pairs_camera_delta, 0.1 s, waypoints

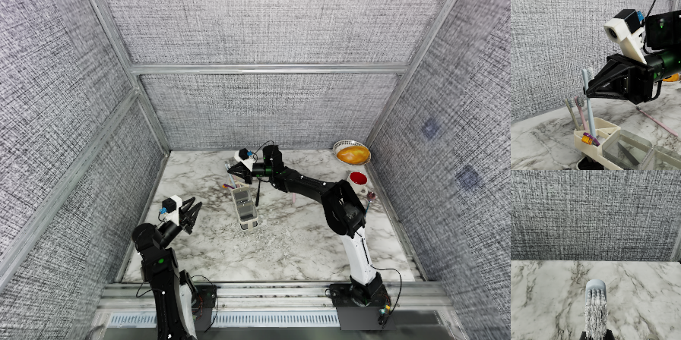R -100 2 828, -99 2 15, 7 -81 59, 6. L -205 113 699, 56 -66 50, 83 43 -35, 29. Camera 853, -1 -65 -76

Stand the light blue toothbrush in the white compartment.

R: position x=+7 y=+35 z=+50 rotation rx=-1.0 ry=+0.8 rz=-0.2 grip=-6 | L: position x=+0 y=+0 z=+0 rotation rx=-0.1 ry=+0.1 rz=-0.1 grip=+1
